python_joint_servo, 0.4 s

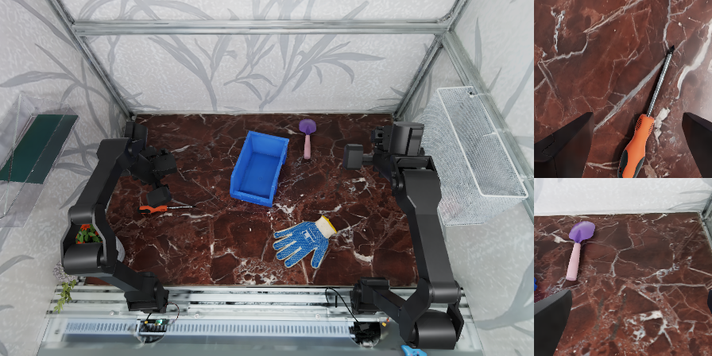R joints -1 69 74 -44 1 1, 350 -312 292, 77 -2 -64, -3 -100 0, 86. L joints 3 95 80 -67 8 70, 329 301 141, 15 -13 -98, -91 -40 -9, 56. Camera -82 -36 908, 49 1 -87, 1 -100 -1
right.servo_j([-0.017, 1.206, 1.284, -0.768, 0.012, 0.010])
right.gripper.move(0.086)
left.servo_j([0.057, 1.650, 1.396, -1.169, 0.139, 1.215])
left.gripper.move(0.056)

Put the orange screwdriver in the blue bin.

left.servo_j([0.337, 1.776, 1.485, -1.320, 0.144, 1.817])
